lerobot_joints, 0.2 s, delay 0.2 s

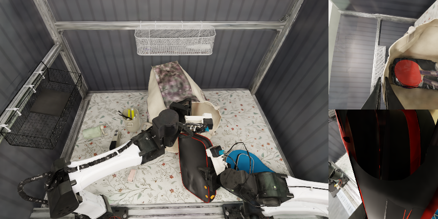R joints 80 37 37 -40 34 40, 127 -106 197, 65 54 -54, 51 -83 -22, 35. L joints -60 83 71 12 -31 84, 305 -49 382, 87 -49 -1, -6 -10 -99, 7. Camera -137 53 865, 64 -2 -77, -2 -100 0
{"right_j1.pos": 80.0, "right_j2.pos": 36.9, "right_j3.pos": 37.2, "right_j4.pos": -40.2, "right_j5.pos": 33.8, "right_j6.pos": 39.8, "right_grip.pos": 37, "left_j1.pos": -60.1, "left_j2.pos": 83.1, "left_j3.pos": 71.5, "left_j4.pos": 11.8, "left_j5.pos": -30.9, "left_j6.pos": 83.6, "left_grip.pos": 8}

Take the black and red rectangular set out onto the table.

{"right_j1.pos": 80.9, "right_j2.pos": 35.6, "right_j3.pos": 43.1, "right_j4.pos": -46.9, "right_j5.pos": 31.9, "right_j6.pos": 22.5, "right_grip.pos": 0, "left_j1.pos": -60.1, "left_j2.pos": 83.1, "left_j3.pos": 71.5, "left_j4.pos": 11.9, "left_j5.pos": -30.9, "left_j6.pos": 83.6, "left_grip.pos": 0}
